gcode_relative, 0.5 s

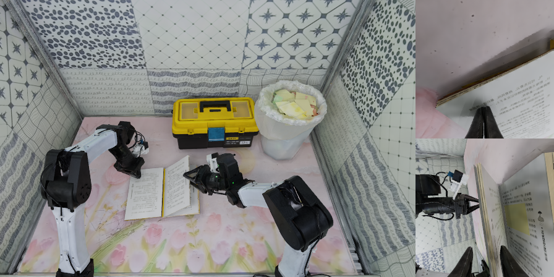R 340 3 102, 34 86 -38, -13 -36 -92, 32. L 395 218 26, -10 -20 -97, -35 -91 22, 0. Camera -111 -64 884, 63 0 -78, 0 -100 0

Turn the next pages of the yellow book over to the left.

T1 G91 G1 X-5.5 Y31.1 Z20.7 A-2.4 B-0.3 C-4.0 S33.4
T2 G91 G1 X1.0 Y14.2 Z30.4 A-0.8 B-1.3 C0.1 S0.0
